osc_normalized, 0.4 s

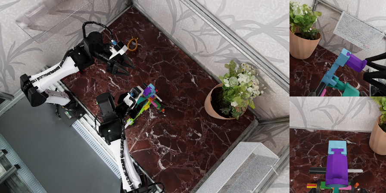R 289 -17 358, 88 -3 -47, 0 -100 6, 46. L 338 103 372, 28 -95 -10, -86 -30 41, 46. Camera 179 -152 1166, 15 15 -98, 71 -70 0

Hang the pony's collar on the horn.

[0.000, 0.003, 0.004, 0.000, -0.005, -0.004, 0.02, 0.000, 0.000, 0.000, 0.000, 0.000, 0.000, 0.02]
